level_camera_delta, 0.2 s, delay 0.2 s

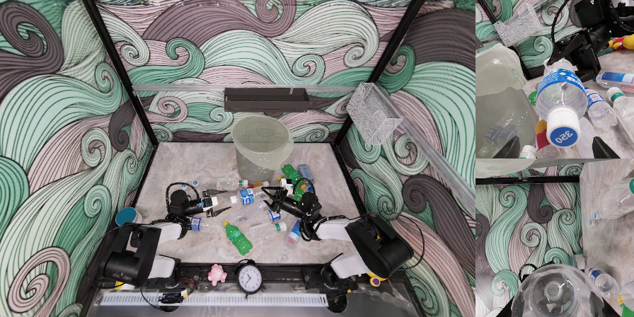R 109 709 410, -87 2 50, 1 100 -3, 57. L -45 701 375, 97 1 25, 22 43 -87, 62. Camera 890, 0 76 65, 100 0 0

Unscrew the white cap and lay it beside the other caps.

R500500500500500500460 L503500500499499503499
